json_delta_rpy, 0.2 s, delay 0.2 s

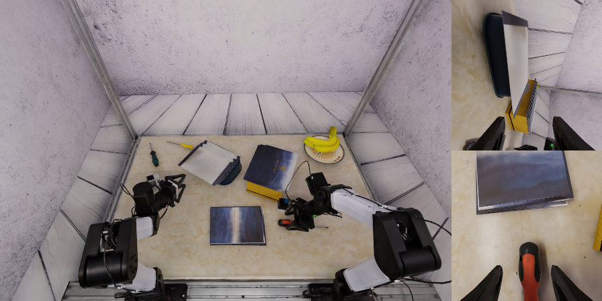R 242 -171 47, 1 54 -84, 99 -11 -5, 54. L 368 244 132, 81 -55 -23, 19 -13 97, 49. Camera -130 58 880, 66 1 -75, 0 -100 -2

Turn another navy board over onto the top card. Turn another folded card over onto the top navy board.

{"right": {"position": {"x": 27.1, "y": -16.9, "z": 16.9}, "rotation": {"roll": 11.5, "pitch": 5.8, "yaw": -12.7}, "grip": 0.64}, "left": {"grip": 0.58}}
